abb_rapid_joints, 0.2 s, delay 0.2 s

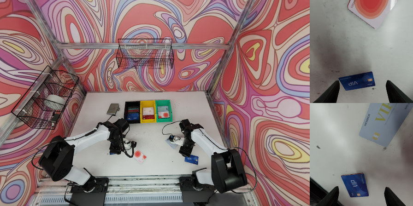R joints 14 77 43 -60 1 -49, 179 -260 58, -3 -1 -100, 89 -46 -2, 72. L joints -36 89 54 -55 0 62, 202 161 58, 0 1 -100, -99 12 0, 71. Camera -127 -58 908, 63 -1 -77, -1 -100 0
T_ROB_R: MoveAbsJ [13.7,76.8,43.2,-60.0,0.8,-49.0], vmax, fine, tool0;
T_ROB_R: g_MoveTo 71.5;
T_ROB_L: MoveAbsJ [-36.1,88.8,53.7,-55.1,-0.3,61.8], vmax, fine, tool0;
T_ROB_L: g_MoveTo 71.1;

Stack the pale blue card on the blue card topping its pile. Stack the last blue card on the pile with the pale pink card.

T_ROB_R: MoveAbsJ [18.3,84.3,50.0,-57.7,0.5,-36.0], vmax, fine, tool0;
T_ROB_R: g_MoveTo 71.9;
T_ROB_L: MoveAbsJ [-23.9,86.7,50.4,-53.6,0.0,56.1], vmax, fine, tool0;
T_ROB_L: g_MoveTo 72.2;
